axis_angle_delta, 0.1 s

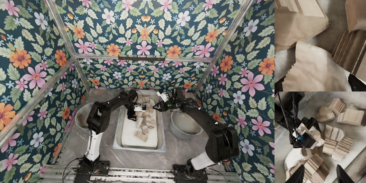R 356 -97 217, 28 72 -64, 63 -64 -44, 51. L 360 58 79, -5 -35 -94, -100 0 5, 91. Camera -118 34 865, 69 2 -72, 4 -100 1

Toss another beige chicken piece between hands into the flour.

right position: 0.0 0.0 0.0; gripper: 5.2
left position: 0.0 0.1 -0.2; rotation: 0.86 -0.09 0.49 0.6; gripper: 9.2
